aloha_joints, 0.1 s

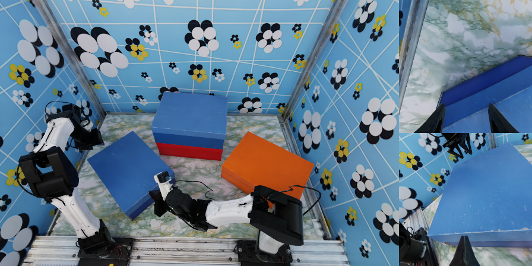R joints 74 93 41 33 12 31, 163 126 159, 46 83 -32, 71 -56 -43, 0. L joints 21 111 97 -64 7 -2, 399 436 142, 25 -4 -97, 36 -92 13, 53. Camera -120 -68 873, 64 2 -77, 2 -100 -1
[0.374, 1.929, 1.701, -1.110, 0.127, -0.034, 0.56, 1.290, 1.627, 0.718, 0.578, 0.214, 0.534, 0.00]

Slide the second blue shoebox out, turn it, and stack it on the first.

[0.396, 1.896, 1.673, -1.072, 0.257, 0.194, 0.43, 1.284, 1.649, 0.718, 0.556, 0.233, 0.537, 0.00]
